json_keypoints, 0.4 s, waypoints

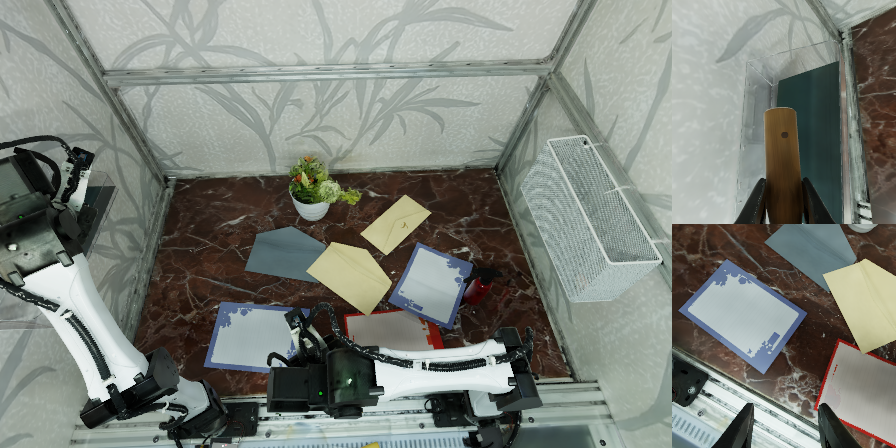R 89 65 221, 56 24 -79, 46 -89 6, 45. L 290 495 442, 60 52 -60, 1 -76 -65, 24. Camera -110 21 968, 55 -2 -83, -4 -100 -1
{"right": {"points": [22.3, 36.1, 316.1, 74.3, 93.5, 218.9, 104.3, 35.8, 222.6]}, "left": {"points": [217.5, 432.6, 514.1, 290.0, 478.5, 427.4, 289.8, 511.7, 455.9]}}

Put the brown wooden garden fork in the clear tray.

{"right": {"points": [-34.1, 0.8, 321.9, -0.9, 70.7, 224.6, 41.3, 20.9, 225.1]}, "left": {"points": [214.7, 482.8, 524.7, 295.6, 536.2, 453.2, 295.5, 550.8, 466.8]}}
